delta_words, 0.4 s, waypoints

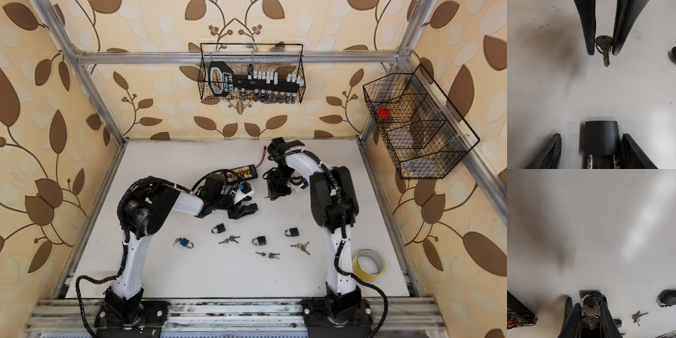R 65 831 541, -24 97 -6, 20 -1 -98, 15. L -20 879 530, 83 51 20, 24 -2 -97, 53. Camera 892, -1 78 63, 100 1 0

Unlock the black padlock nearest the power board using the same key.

R left 1 up 2 away 2 tipaway 0 close 15 L right 3 down 3 near 4 cw 2 close 42
